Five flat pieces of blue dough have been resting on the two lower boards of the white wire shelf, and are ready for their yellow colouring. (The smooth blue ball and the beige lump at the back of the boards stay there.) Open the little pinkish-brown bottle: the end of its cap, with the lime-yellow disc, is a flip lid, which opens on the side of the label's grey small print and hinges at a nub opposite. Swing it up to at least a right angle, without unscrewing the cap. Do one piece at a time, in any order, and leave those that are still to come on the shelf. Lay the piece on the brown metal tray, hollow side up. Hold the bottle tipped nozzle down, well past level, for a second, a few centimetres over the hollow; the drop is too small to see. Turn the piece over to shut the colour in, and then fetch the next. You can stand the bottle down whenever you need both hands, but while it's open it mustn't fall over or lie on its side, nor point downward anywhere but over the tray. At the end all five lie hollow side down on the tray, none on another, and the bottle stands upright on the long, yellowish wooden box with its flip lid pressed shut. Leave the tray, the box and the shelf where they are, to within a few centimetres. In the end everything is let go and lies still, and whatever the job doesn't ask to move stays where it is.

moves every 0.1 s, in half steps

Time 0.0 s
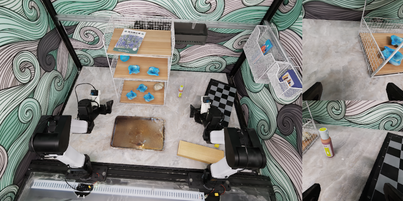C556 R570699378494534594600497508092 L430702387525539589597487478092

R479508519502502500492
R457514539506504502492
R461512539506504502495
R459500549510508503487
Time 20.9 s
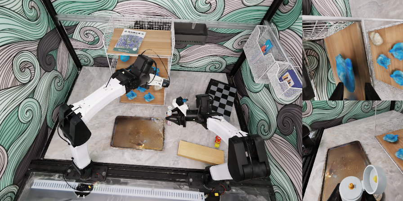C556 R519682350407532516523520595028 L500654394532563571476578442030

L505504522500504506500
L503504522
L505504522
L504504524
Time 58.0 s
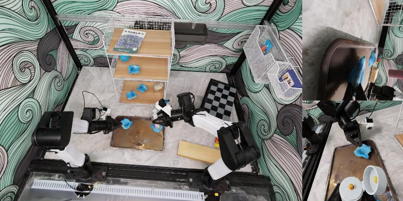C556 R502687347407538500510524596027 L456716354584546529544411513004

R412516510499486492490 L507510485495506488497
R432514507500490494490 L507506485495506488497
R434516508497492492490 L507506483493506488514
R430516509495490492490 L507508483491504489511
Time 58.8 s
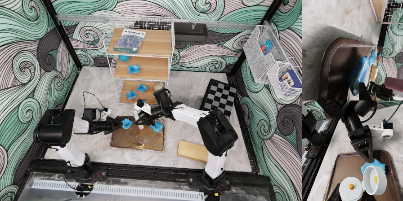C556 R477691347412544484496527596027 L457717353585544527543410512014

R416528504489488489490 L503504488486502507500
R436528496491490491490 L501502490488502507500
R442538498481500487490 L493500490491500511500
R440544504471510486490 L483500489493500511500
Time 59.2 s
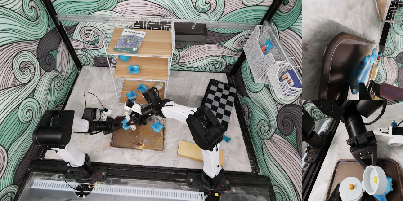C556 R467694347414546477492532594027 L457717352585547525545412515014

R437544510471512486490 L481500491495500510500
R434548506467516486490 L475498490493500513508
R439544510465520488490 L471496492493500513508
R453530515473518492490 L476494494495500510505
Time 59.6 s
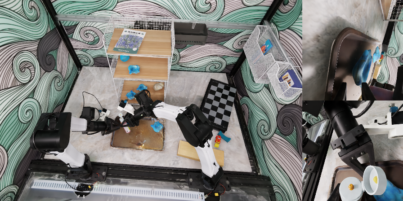C556 R458701347416548474501548588027 L454716351583551524549414516021

R469518514445534484490 L475494492495500512505
R483506513414552476490 L473494488495500512500
R485502511388568467490 L469486490495500514500
R487504509371574463490 L467480492495500514500
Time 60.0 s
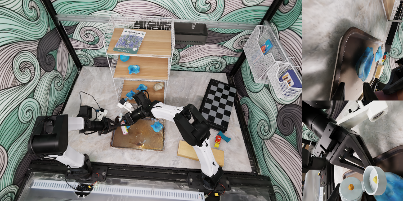C556 R456702348416548475527577558027 L450715350580555524553417517026

R487504509404556472490 L478486493495502510500
R489504509424544479490 L481486489493502509506
R489504509443534484490 L483488489492502507506
R489504509451530487490 L483484491495500508500
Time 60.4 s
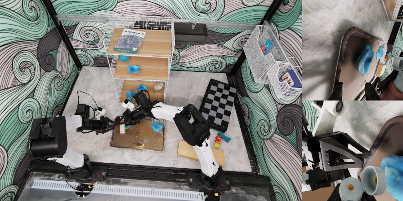C556 R456702348416548475546587516027 L448713350578558522556419518031

R489504509457526489490 L482480495497500508500
R489504509461524489490 L484480495497500508500
R489506509463524490490 L482482495494500506500
R489506509465522490490 L483484493494500506500
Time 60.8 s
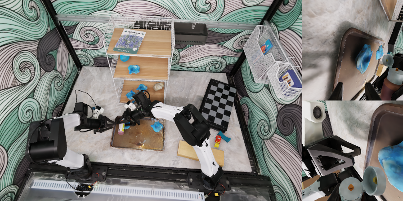C556 R456702348416548475552585493027 L446711350576561522558420518031

R488506507437538482490 L487488493494500504500
R489506509408554474490 L494490494
R488506507383568466490 L496492496
R488506507369574463490 L496492498
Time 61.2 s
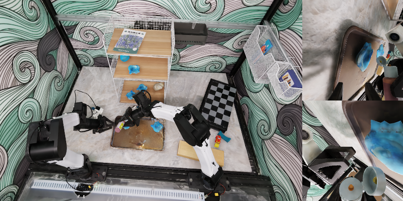C556 R456701348416548475554564445027 L445711349576562521559421519031

R488506507404556472490 L496492500
R488506507441534484490 L496490500
R488506507471518492490 L496492500
R488506507488508497490 L496494500
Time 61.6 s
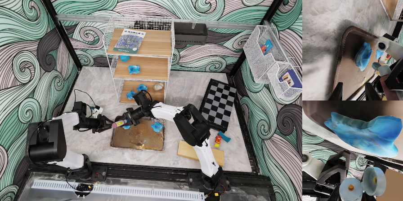C556 R456701348416548475546538419027 L445709349576562521559422519031

R488506507496504500490
R488506507
R490508505
R492506503
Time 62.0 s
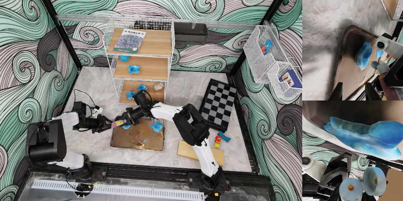C556 R455702349416548475544536418027 L444709349575562520559422520031

R496502502
hold
hold
hold
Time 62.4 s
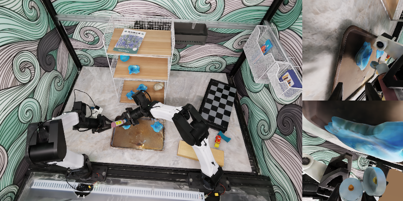C556 R455702349416548475544537418027 L444709349575562520559422520031

hold
hold
hold
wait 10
R500500500539478511490
